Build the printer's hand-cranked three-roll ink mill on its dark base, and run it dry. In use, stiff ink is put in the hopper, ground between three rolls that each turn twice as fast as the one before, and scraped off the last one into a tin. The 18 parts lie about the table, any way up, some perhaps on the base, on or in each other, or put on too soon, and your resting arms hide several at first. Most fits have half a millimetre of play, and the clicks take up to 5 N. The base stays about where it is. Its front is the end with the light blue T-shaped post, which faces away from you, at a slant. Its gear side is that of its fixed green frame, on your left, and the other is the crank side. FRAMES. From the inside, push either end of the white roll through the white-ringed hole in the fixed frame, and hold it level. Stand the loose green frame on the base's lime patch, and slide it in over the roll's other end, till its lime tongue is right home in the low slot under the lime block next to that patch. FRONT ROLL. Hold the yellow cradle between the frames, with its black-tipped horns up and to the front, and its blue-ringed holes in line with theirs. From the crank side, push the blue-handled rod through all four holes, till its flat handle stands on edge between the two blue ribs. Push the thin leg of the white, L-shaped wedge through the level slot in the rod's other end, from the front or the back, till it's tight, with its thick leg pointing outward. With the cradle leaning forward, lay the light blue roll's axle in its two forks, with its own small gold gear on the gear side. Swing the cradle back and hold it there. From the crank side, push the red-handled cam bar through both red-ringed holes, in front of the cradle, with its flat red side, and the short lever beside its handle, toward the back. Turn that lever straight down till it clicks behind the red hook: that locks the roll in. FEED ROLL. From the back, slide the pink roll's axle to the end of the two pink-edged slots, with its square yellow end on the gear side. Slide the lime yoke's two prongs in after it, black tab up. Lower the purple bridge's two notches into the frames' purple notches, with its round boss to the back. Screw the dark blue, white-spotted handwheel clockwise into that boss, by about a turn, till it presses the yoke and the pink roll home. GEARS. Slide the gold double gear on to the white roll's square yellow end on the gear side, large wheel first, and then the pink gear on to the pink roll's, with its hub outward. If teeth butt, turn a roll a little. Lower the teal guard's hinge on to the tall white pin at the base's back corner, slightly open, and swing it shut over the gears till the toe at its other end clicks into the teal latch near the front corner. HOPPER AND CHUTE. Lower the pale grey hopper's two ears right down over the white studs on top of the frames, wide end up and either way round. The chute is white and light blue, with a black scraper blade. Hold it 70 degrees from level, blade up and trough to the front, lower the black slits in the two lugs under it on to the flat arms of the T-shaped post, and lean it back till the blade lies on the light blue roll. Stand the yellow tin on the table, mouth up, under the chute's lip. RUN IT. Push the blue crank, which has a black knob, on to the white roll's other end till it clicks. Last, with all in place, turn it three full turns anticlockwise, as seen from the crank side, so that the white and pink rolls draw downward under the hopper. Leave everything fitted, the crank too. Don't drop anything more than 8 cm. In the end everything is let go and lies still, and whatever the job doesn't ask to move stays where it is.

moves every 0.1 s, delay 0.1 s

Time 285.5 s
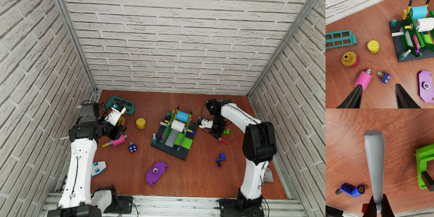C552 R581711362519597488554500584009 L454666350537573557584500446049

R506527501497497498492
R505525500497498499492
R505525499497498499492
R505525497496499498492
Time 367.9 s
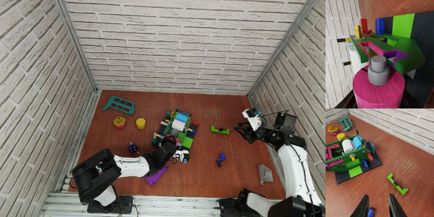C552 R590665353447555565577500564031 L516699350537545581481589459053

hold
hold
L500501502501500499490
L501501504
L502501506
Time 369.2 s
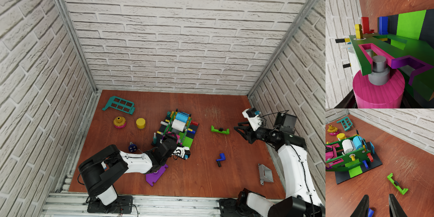C552 R590665353447555565577500564031 L518700355536544582482590460053

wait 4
L504499507
L506499512
L506499513
L505499511
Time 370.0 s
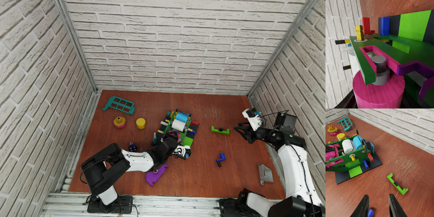C552 R590665353447555565577500564031 L519700356536544582482590460053

L504499509
L504499509
L504499509
L503500506
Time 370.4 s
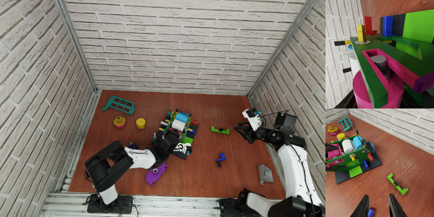C552 R590665353447555565577500564031 L521700360536544582482590460053

L503500506
L503500506
L502499506
L501500503
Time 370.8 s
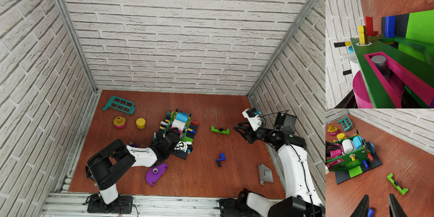C552 R590665353447555565577500564031 L522700362536544582482590460053

hold
hold
hold
R505500501499498498500 L500500501500500500520
R511500503498497496500 L500500501500500500520
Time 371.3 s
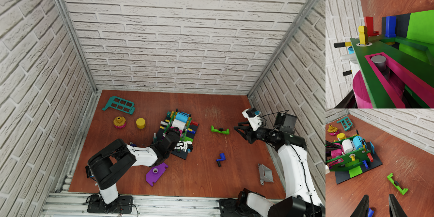C552 R590665353447555565577499564031 L522700363537544582482590460055

R515506513496492491500 L495494489500500500515
R515513521495488487500 L488493475
R513523525493484485500 L482483469497500502500
R513530523492483484500 L479474469496499501500
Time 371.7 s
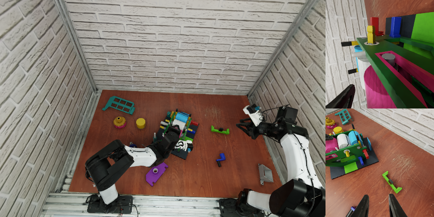C552 R595667360447561559573497568031 L521696361538542582484591461072

R508523513494486487500 L483479479496498501500
R505523511495485487500 L479482495493494499500
R504524511495484487500 L475491506487492500500
R504522511495486489500 L477495508486493500500
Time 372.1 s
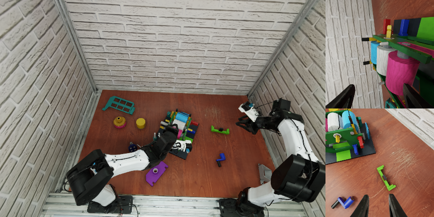C552 R599675367448571548562493578031 L518685357539541583488591461072

R505530511493485490500 L473489510485493497500
R504534510492483490500 L472490508484493496500
R503527508494486492500 L477496503485495497500
R501530506494485492500 L475494502485495496500
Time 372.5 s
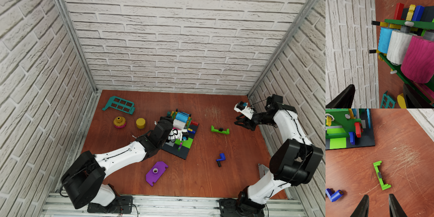C552 R601683373449577537550492586031 L511678365533546582496588452072

R500530503493484492500 L472494500483495495500
R500529506494484492500 L470492501483494494500
R499537505493484493500 L467488499483493492500
R497542502492483493500 L467490494482493491500
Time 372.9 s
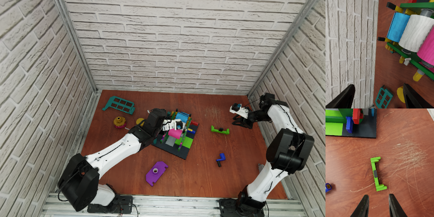C552 R602692377450582527537492593031 L503672370530552580507582444072

R497538501492484494500 L470495491482494492500
R492536500493488496500 L467495488482492491500
R488534497495491497500 L464496484481492489500
R489525496496494498500 L471500483483493491500
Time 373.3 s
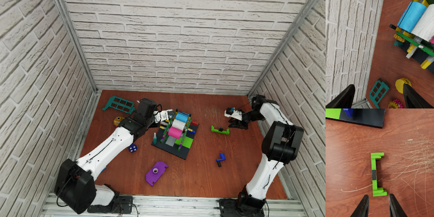C552 R601703380451586517524495597031 L492666373528558576520574436072

R492519494496496499500 L469499480483492489500
R496514493496498499500 L469501477481492488500
R498511492496499500500 L464502473480490485500
R498510491495499500500 L461502471480488484500
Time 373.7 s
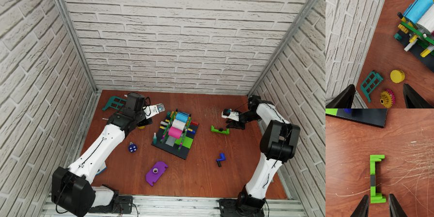C552 R599707381452586516521493598031 L481663372527564572535563431072

R498509491495499500500 L467506467480488482500
R497508491495499500500 L472509465480489481500
R497508491495499500500 L475512464480488481500
R497507492495499500500 L477513463481488480500
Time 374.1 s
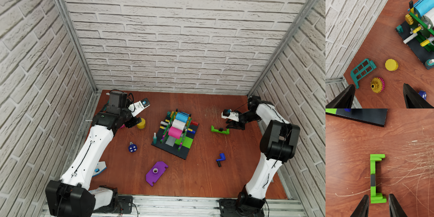C552 R599707381452587516521494598031 L468661368527568568555547431072

R498505494496499500500 L481514462482488480500
R499502496 L485516462482489480500
R500499498 L493519467483493484500
L497520469484494485500
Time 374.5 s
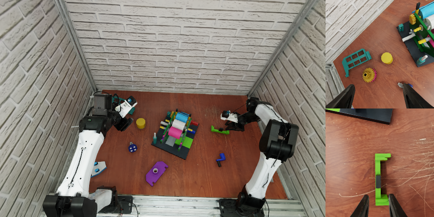C552 R599709379452587512520498598031 L459660362529569567570532436072

R500498501 L498520471485495486500
R500498501 L497519471486494487500
R500498502 L499516473488495489500
R500498502 L503516476489497491500
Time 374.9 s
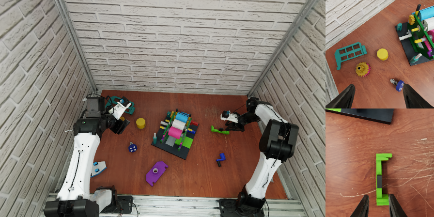C552 R599709378452587511520499598031 L455662358532570564579518441072

R500498502 L503516477489498491500
R500498502 L501516477489497491500
R500498502 L500516477489496490500
R500498502 L502515476489496490500
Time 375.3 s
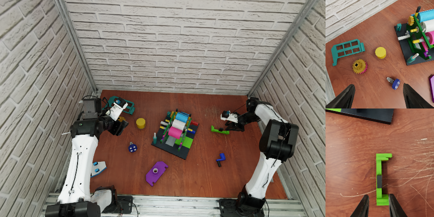C552 R599709378452587511520499598031 L454662356533570563581512443072

R501498501 L504515479490498492500
R501498501 L506515481491500494500
R501498501 L507515483491501495500
R501498501 L507515483492501496500
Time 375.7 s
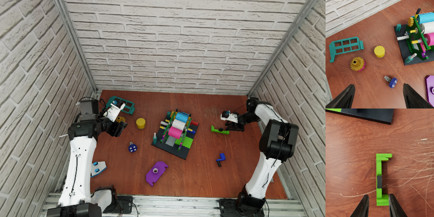C552 R599709378452587511520499598031 L453662354534570563584507446072

R500498502 L506514484492500496500
R501498501 L506514485492500496500
R501499501 L505511487493500497500
L503507491495500498500
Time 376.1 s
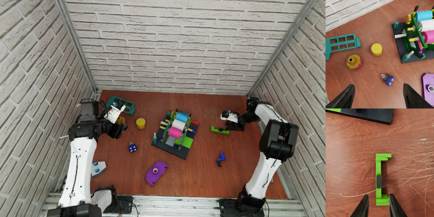C552 R599709378452587511520498598031 L454664352536572560584503446072

L502504495
L501502498
hold
hold
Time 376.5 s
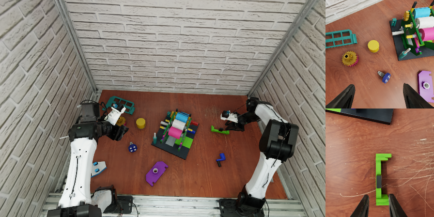C552 R599709378452587511520498598031 L454666350537573557584500446072

hold
R494509502
R489518503500500501500
R487524503
R486527500
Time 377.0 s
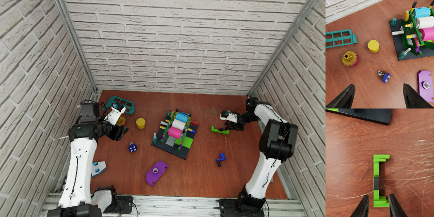C552 R598710380453587513519496598031 L454666350537573557584500446072

R489525500497501502500
R491523500497502502500
R493518499497502502500
R494515497497502502500
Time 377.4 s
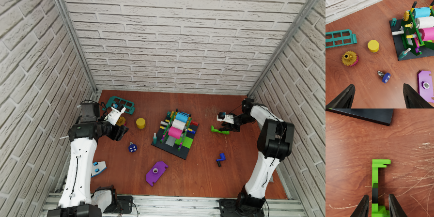C552 R595714381453587513518495598031 L454666350537573557584500446072

R495512496497501502500
R496512495496501502500
R496511495496501502500
R495511495496501502500
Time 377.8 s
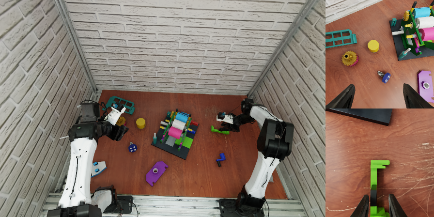C552 R595715381453587514519495598031 L454666350537573557584500446072

R496510495496501502500
R496507496497501502500
R498503499
R498499500
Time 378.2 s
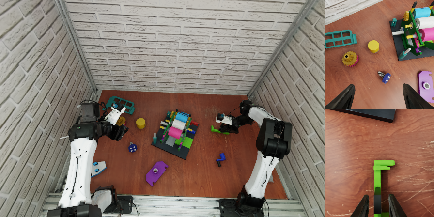C552 R594718380452587511520498598031 L454666350537573557584500446072

R499499500500500501469
R499499500500500500469
R500499500500500500488
R500499500500500500492
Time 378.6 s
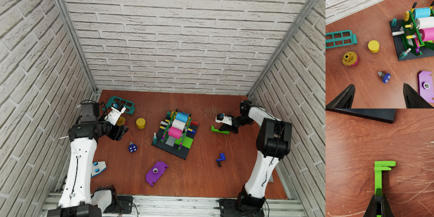C552 R594718380451587511520499598009 L454666350537573557584500446072

R500499500501500500492
R500499500500500500492
R500495500
R500491500
R500481500
R500471500
R500472502
R500476502
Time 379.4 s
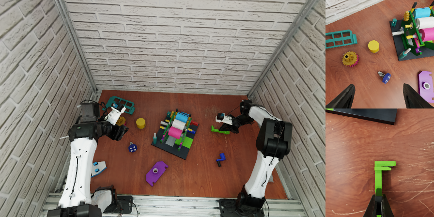C552 R594717379451587509520501598009 L454666350537573557584500446072

R500482501
R500483501503500499492
R501483503504500499492
R501483503504500499492
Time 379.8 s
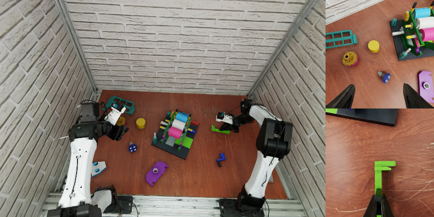C552 R594715379451587508520502598009 L454666350537573557584500446072

R501484503504500499492
R501488503
R501494503
hold
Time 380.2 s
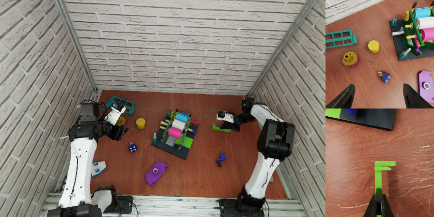C552 R594711379451587511520499598009 L454666350537573557584500446072

hold
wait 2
R500487501
R499472501
R487456503501500498492
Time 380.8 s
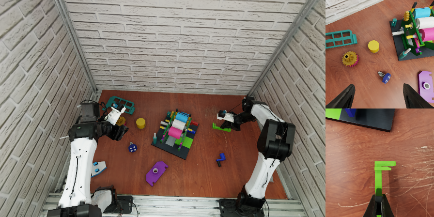C552 R594709380451587512520498598009 L454666350537573557584500446072

R474446502502500497492
R459446499502501496492
R453450498502503495492
R452457496502505495492
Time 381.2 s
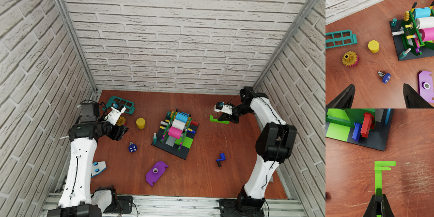C552 R584692383452587516518492598009 L454666350537573557584500446072

R454462496503507496492
R455465494504508497492
R455465494505509497492
R459469494505509498492
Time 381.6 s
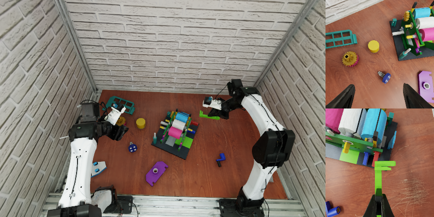C552 R565679379454587518518489598009 L454666350537573557584500446072

R464474495505509499492
R474482498504509500492
R474486498504509500492
R471488496504509501492
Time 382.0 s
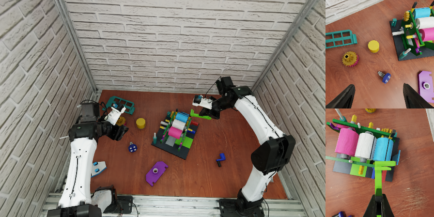C552 R551672374455587521522488597009 L454666350537573557584500446072

R466488493505508501492
R478492497505507501492
R479497496503507501492
R477503494502507501492
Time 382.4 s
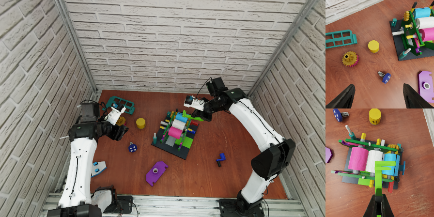C552 R540667369453585523524487596009 L454666350537573557584500446072

R471505489501508501492
R476503492502506501492
R478503493503507501492
R478506492503508501492
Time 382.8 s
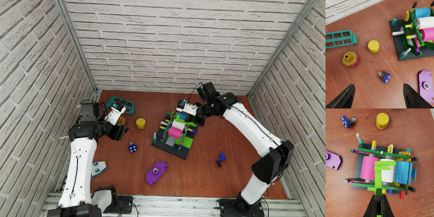C552 R531669362453586521527491596009 L454666350537573557584500446072

R474511487501508501492
R478508492502506501492
R480509492502507502492
R481511491502508502492
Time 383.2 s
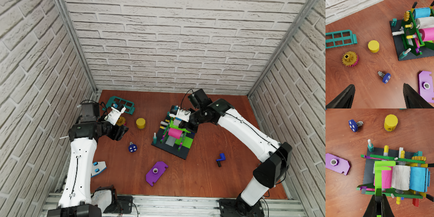C552 R523672354454587520529494595009 L454666350537573557584500446072

R478515485501508502492
R480510491503506502492
R481512491503506502492
R482513490503507503492
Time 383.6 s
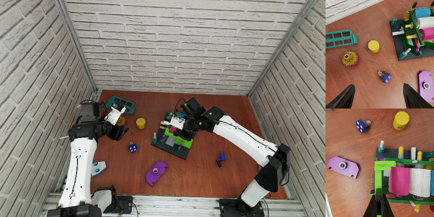C552 R517677346455588517532498595009 L454666350537573557584500446072

R481516486502507503492
R481518486502506503492
R484517493503507503492
R488516499504507503492
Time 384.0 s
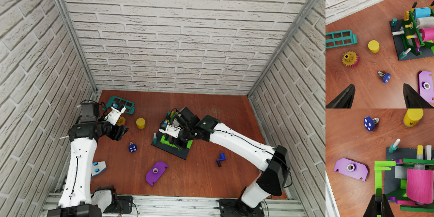C552 R513683338456588515534501594009 L454666350537573557584500446072

R489512502505506503492
R492510507506505504492
R494508511506504504492
R496507514506504503492
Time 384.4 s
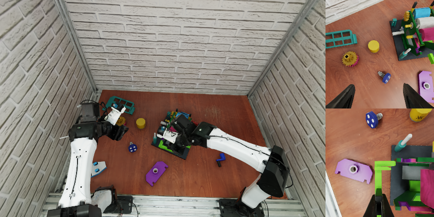C552 R511688335456589515537503593009 L454666350537573557584500446072

R497506514506503503492
R497507514506503503492
R499511513505503502492
R499510513505503502492
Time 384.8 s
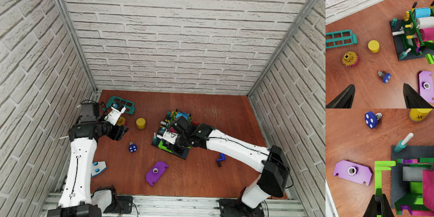C552 R510691335455588516538503593009 L454666350537573557584500446072

R498506513505502502492
R497504512505502502492
R498502512505502502492
R498503512505502501492
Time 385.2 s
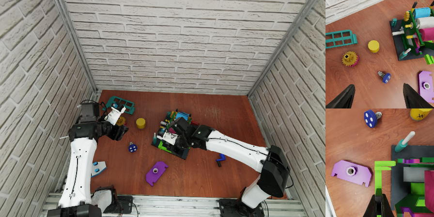C552 R510692335455588516538502593009 L454666350537573557584500446072

R499503511505502501492
R499503511505502501492
R499503510504502501492
R499501508503502501492
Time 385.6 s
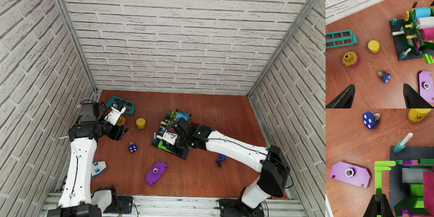C552 R510692336454587518538501592009 L454666350537573557584500446072

R499500506
R500501502
R500502500
R501502499
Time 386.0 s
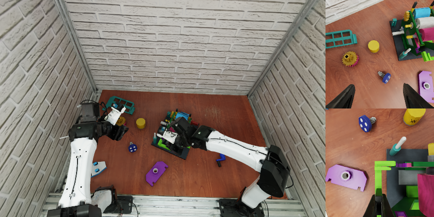C552 R510692338453586521540499592009 L454666350537573557584500446072

R500502499
R500502499
R501502499
R500502499
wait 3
R501501501
R502502503
R503502504
R503503505499499499492
R502503504
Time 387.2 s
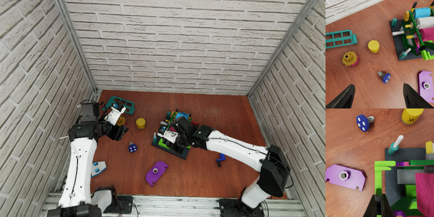C552 R511692339454586522541499591009 L454666350537573557584500446072

R501504504
R501502504
R500501504499498499492
R499500502
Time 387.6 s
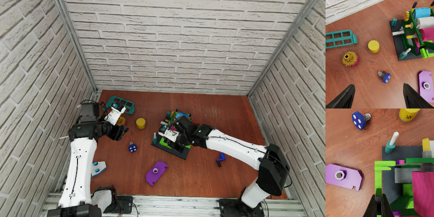C552 R512694341455587522542499591009 L454666350537573557584500446072

R498499501
hold
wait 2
R498499500
hold
